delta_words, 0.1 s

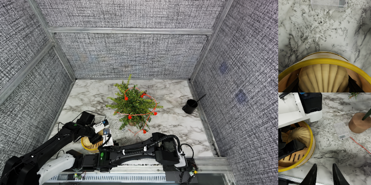R -156 739 235, -12 69 72, 98 -2 18, 27. L -251 811 306, 34 92 21, 55 -1 -84, 68. Camera 860, 1 77 64, 100 -1 0

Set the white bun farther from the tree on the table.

R right 0 open 1 L up 18 tipaway 0 close 5
